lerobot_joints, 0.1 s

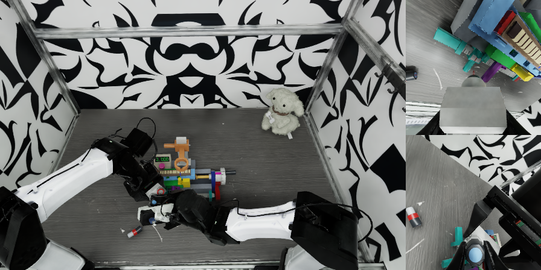R joints 67 88 39 27 7 -44, 189 97 165, 47 81 -36, 72 -12 68, 20. L joints -30 88 69 -59 17 -69, 237 107 137, 0 -34 -94, 58 -76 28, 54. Camera -130 -47 861, 64 -1 -77, -1 -100 0
{"right_j1.pos": 67.4, "right_j2.pos": 87.7, "right_j3.pos": 39.4, "right_j4.pos": 26.7, "right_j5.pos": 7.5, "right_j6.pos": -43.8, "right_grip.pos": 22, "left_j1.pos": -29.6, "left_j2.pos": 87.7, "left_j3.pos": 68.7, "left_j4.pos": -58.6, "left_j5.pos": 16.6, "left_j6.pos": -68.5, "left_grip.pos": 60}

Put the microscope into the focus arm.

{"right_j1.pos": 67.4, "right_j2.pos": 87.7, "right_j3.pos": 39.4, "right_j4.pos": 26.7, "right_j5.pos": 7.5, "right_j6.pos": -43.8, "right_grip.pos": 6, "left_j1.pos": -29.6, "left_j2.pos": 87.7, "left_j3.pos": 68.7, "left_j4.pos": -58.6, "left_j5.pos": 16.6, "left_j6.pos": -68.5, "left_grip.pos": 78}
